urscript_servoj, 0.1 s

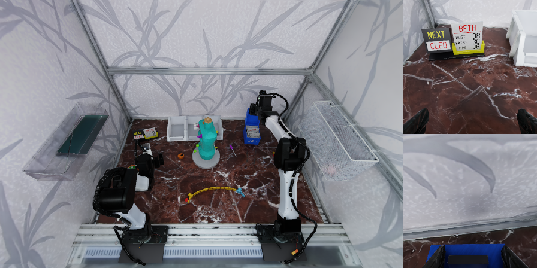R joints 2 137 123 -16 8 5, 673 -303 183, 86 -10 -51, -11 -99 0, 57. L joints 3 93 21 49 -10 -2, 385 341 82, 90 18 -40, 19 -98 -2, 89. Camera -120 57 887, 63 -1 -77, 0 -100 1
servoj([0.0424, 2.3939, 2.1506, -0.2833, 0.1322, 0.0828]) # right
rq_move(91) # right
servoj([0.0461, 1.6246, 0.3678, 0.8569, -0.1730, -0.0433]) # left
rq_move(0) # left

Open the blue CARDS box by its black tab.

servoj([0.0441, 2.3982, 2.2740, -0.3840, 0.1327, 0.0807]) # right
rq_move(90) # right
